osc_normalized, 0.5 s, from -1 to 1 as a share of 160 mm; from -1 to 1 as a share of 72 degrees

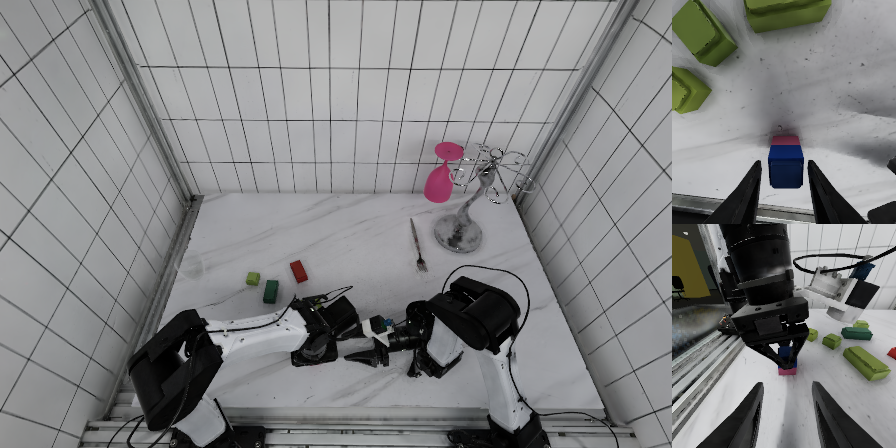R 200 22 59, -12 99 -10, 99 12 -1, 50. L 187 105 42, 16 3 -99, 17 -99 -1, 45. Camera -119 47 893, 64 1 -76, 1 -100 0

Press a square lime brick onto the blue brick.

[0.000, 0.000, 0.000, 0.000, 0.000, 0.000, -0.06, -0.004, 0.009, 0.166, 0.005, 0.004, 0.001, 0.03]
